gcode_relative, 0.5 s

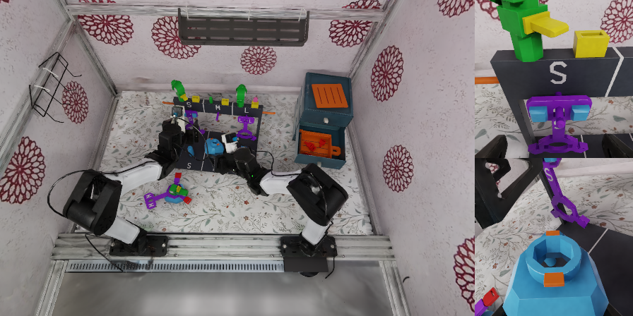R 325 33 128, 63 69 -35, 58 -72 -38, 65. L 428 155 194, 95 -11 -28, -12 -99 -2, 83. Camera -150 -33 972, 48 -1 -88, 0 -100 2

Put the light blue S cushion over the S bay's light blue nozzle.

T1 G91 G1 X2.5 Y-2.0 Z0.0 A-0.6 B-0.8 C-0.9 S24.2
T2 G91 G1 X-24.8 Y5.0 Z8.0 A2.6 B5.5 C-6.0 S68.2
